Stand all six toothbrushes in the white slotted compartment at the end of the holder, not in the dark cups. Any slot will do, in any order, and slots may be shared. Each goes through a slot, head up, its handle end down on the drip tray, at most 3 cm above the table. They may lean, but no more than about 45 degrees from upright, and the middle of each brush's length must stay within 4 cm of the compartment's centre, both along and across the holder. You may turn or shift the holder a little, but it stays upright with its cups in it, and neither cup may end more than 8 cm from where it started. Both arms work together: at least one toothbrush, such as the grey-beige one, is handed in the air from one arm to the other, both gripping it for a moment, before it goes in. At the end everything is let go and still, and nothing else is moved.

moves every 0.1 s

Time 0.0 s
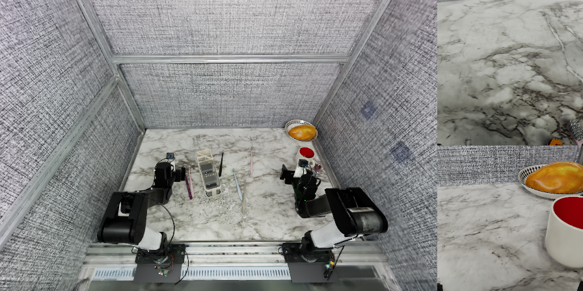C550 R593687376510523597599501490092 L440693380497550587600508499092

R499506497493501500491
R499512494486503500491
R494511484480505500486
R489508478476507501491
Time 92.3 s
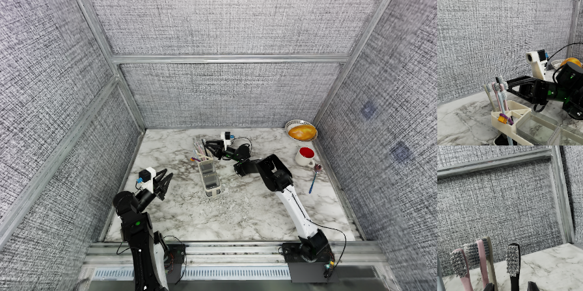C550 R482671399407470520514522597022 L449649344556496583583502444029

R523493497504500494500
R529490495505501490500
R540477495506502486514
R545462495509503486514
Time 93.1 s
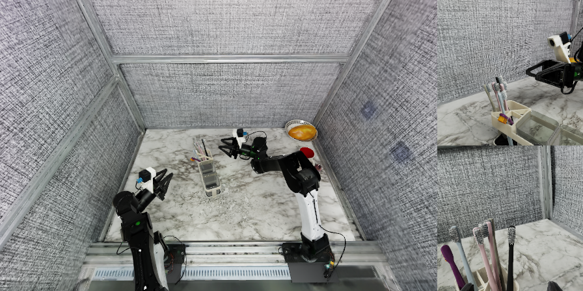C550 R502663395404493526525512596049 L449649344556496583583502444029

R536461491506503485500
R523471494506501489500
R512484496503500491500
R505495497501499494500
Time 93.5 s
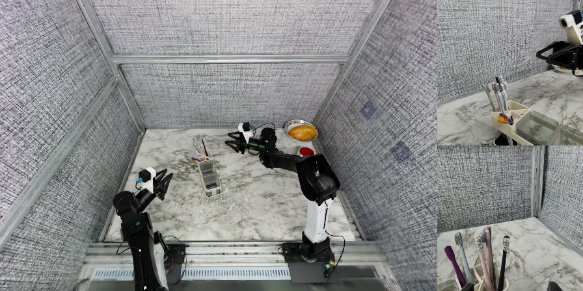C550 R509654394404499529529503596049 L449649344556496583583502444029

R504495498500499497500
R504488498
R504484498503498500500
R504483498503498501500
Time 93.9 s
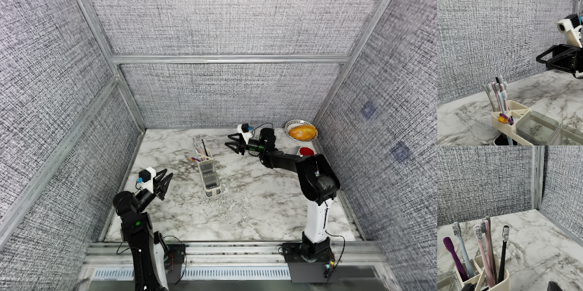C550 R509657394404504529529505596049 L449649344556496583583502444029

R504482498503498501500
R504481498503499501500
R504482499504499501500
R502486499503500501500
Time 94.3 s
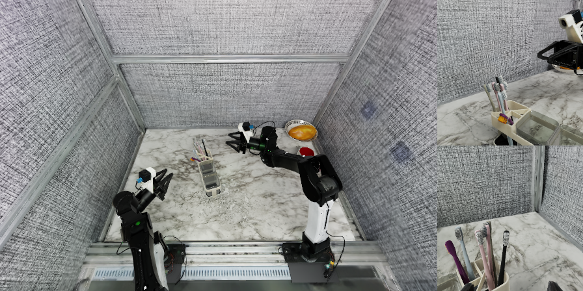C550 R510653394404503528529503596049 L449649344556496583583502444029

R501494500
hold
R500504500
R500504500
R500503500
R500503500
R500503500
R500503500
R500503500
R500503500
R500503500
R499503499
R500503500
R500503500
R500503499
R500503500
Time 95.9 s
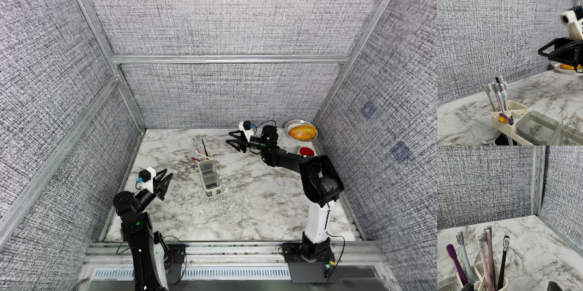C550 R510652394404502528528502596049 L449649344556496583583502444029

R500502500
hold
hold
hold
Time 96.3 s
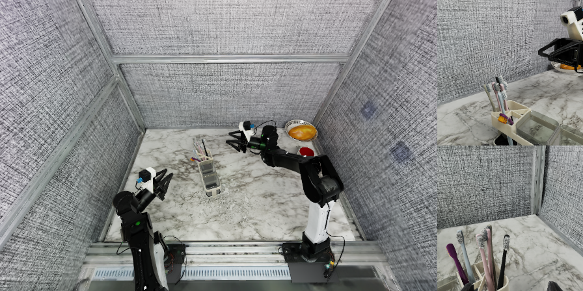C550 R510652394404502528528502596049 L449649344556496583583502444029

hold
hold
hold
hold
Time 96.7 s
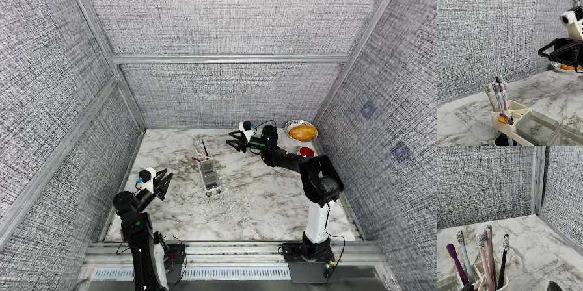C550 R510652394404502528528502596049 L449649344556496583583502444029

hold
hold
hold
hold
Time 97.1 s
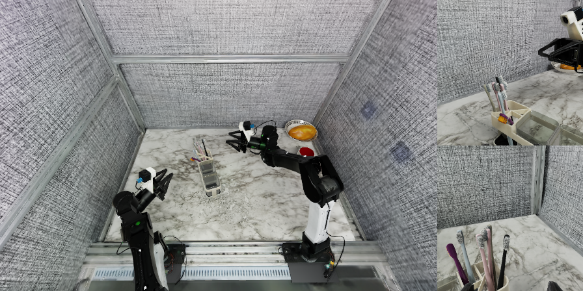C550 R510652394404502528528502596049 L449649344556496583583502444029

done
